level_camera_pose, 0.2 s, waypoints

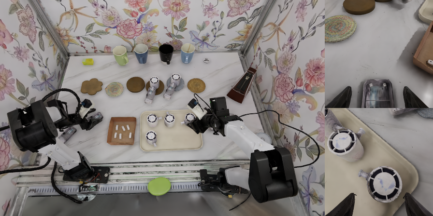R 155 809 399, -47 78 41, 69 3 73, 71. L -339 850 448, 68 56 48, 59 -2 -81, 69. Camera 878, 0 87 50, 100 0 0
R539702350453578541569503573071 L415713362568556548559498419069

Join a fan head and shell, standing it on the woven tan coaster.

R538704353454577544570500571072 L416715363567557548559498420070
